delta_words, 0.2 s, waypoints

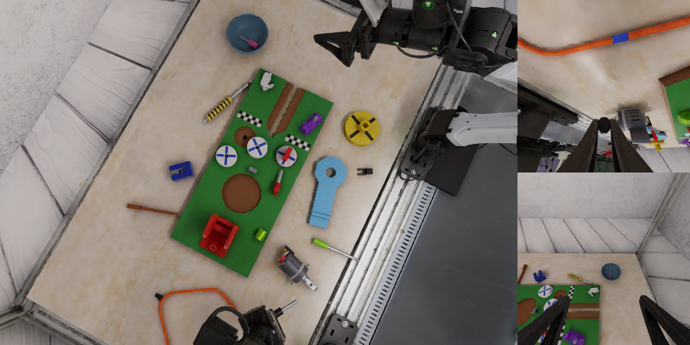R 136 529 357, -80 42 42, 46 0 89, 93. L 30 761 -239, 27 96 11, -45 3 89, 15. Camera 845, 0 99 13, 100 0 0

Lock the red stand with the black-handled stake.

R right 0 tipaway 0 L left 44 up 37 away 20 tipnear 7 ccw 2 tipleft 13 close 15
